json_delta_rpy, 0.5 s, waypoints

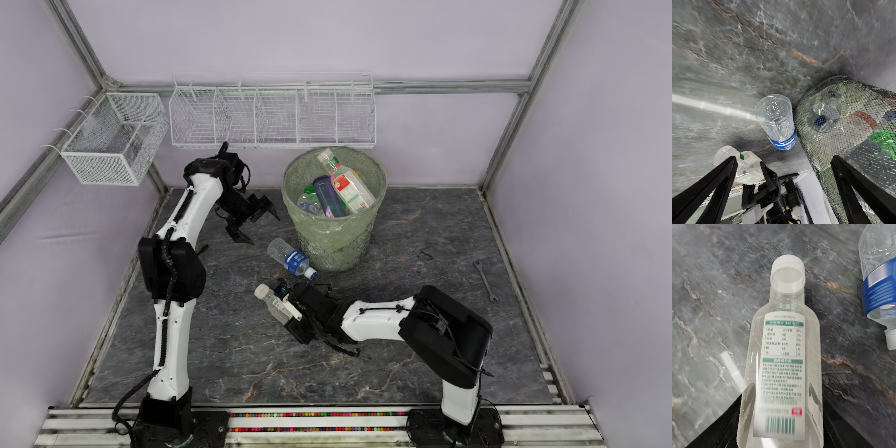R 246 61 31, 37 50 -78, 81 -59 0, 56. L 466 159 132, 1 -45 -89, 57 -73 38, 92. Camera -121 -40 885, 62 0 -78, -1 -100 0

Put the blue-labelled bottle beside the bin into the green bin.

{"right": {"position": {"x": 5.2, "y": -14.6, "z": 76.1}, "rotation": {"roll": -4.8, "pitch": -4.8, "yaw": 4.4}, "grip": 0.55}, "left": {"position": {"x": 0.2, "y": 1.2, "z": -53.1}, "rotation": {"roll": -1.7, "pitch": 11.5, "yaw": 7.6}, "grip": 1.00}}
